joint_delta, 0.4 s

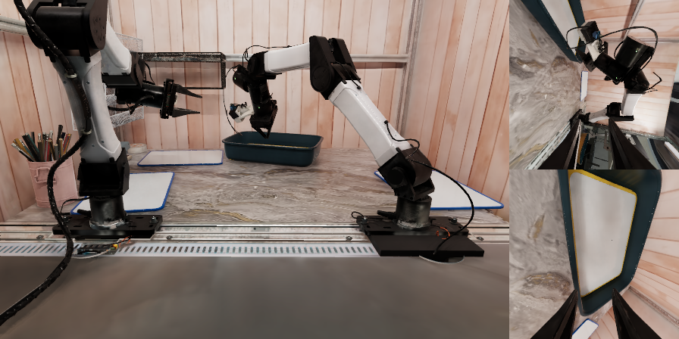R joints 39 138 132 -64 29 -38, 478 -31 126, 54 -19 -82, 78 -26 57, 48. L joints 6 74 46 -13 72 -51, 301 172 229, 32 -92 -21, 10 -19 98, 40. Camera -591 5 314, 96 1 -29, 1 -100 0

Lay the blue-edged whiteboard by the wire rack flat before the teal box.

R500509508496503500501 L494595613338304458501
